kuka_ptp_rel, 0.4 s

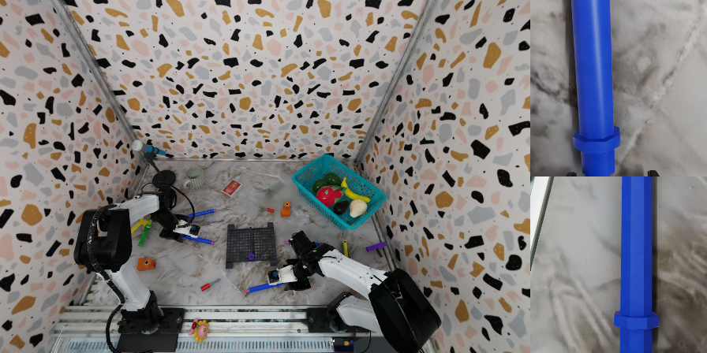R joints 33 71 26 -36 -27 -67, 113 -138 25, -13 47 -88, 97 23 -2, 38. L joints 1 106 64 -53 13 105, 294 272 22, -8 -23 -97, -97 24 2, 39. Camera -114 -55 889, 64 -1 -76, 0 -100 1

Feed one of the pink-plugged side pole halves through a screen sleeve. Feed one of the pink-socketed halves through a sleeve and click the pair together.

R: PTP_REL {A1 0.80, A2 0.96, A3 -1.04, A4 2.61, A5 -0.02, A6 0.92}
R: GRIP(38.3)
L: PTP_REL {A1 -0.27, A2 0.59, A3 -0.72, A4 1.35, A5 0.02, A6 -0.26}
L: GRIP(37.8)
